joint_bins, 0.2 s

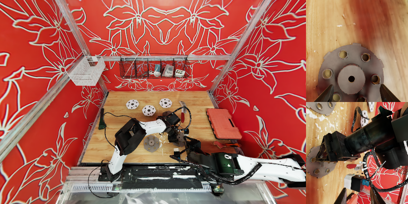R joints 84 46 35 -44 52 -41, 151 -126 188, 82 28 -50, 48 14 86, 35. L joints -54 120 80 -26 24 39, 223 -113 38, -10 -54 -84, -99 13 4, 66. Camera -60 64 791, 64 1 -76, 0 -100 -1

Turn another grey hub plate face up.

128 128 128 128 128 128 94 127 131 129 131 127 127 181
